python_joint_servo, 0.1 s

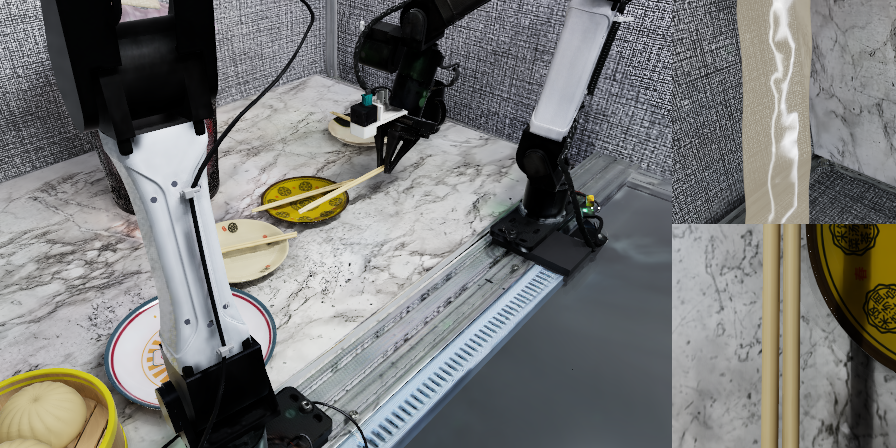R joints 11 85 49 -49 -25 -77, 229 -188 71, 0 42 -91, 100 -1 -1, 9. L joints -10 101 133 -78 -7 90, 409 252 397, 70 0 -71, -71 14 -69, 14. Camera -282 464 516, 57 -60 -57, -72 -69 0
right.servo_j([0.199, 1.480, 0.847, -0.856, -0.439, -1.342])
right.gripper.move(0.009)
left.servo_j([-0.182, 1.770, 2.322, -1.362, -0.125, 1.573])
left.gripper.move(0.014)

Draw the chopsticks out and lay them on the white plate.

right.gripper.move(0.000)
left.servo_j([-0.290, 1.965, 2.453, -1.163, -0.497, 1.756])
left.gripper.move(0.008)
